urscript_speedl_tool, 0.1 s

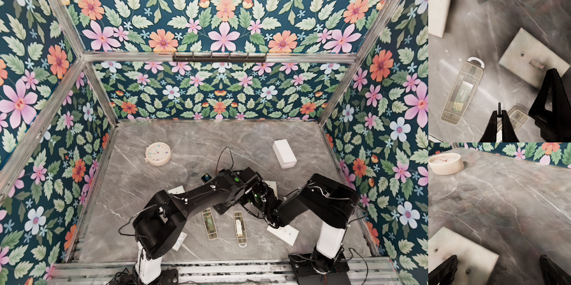R 116 874 451, -52 43 74, 82 1 57, 92. L 42 830 344, -12 97 20, 74 -5 68, 5. Camera 923, 1 79 61, 100 -2 0

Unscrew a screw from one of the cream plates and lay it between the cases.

speedl(in_tool([0.004, 0.000, 0.000, 0.00, 0.00, 0.00]), a=5) # right
rq_move(0) # right
speedl(in_tool([-0.101, -0.041, -0.016, -0.18, 0.35, 0.54]), a=5) # left
rq_move(255) # left
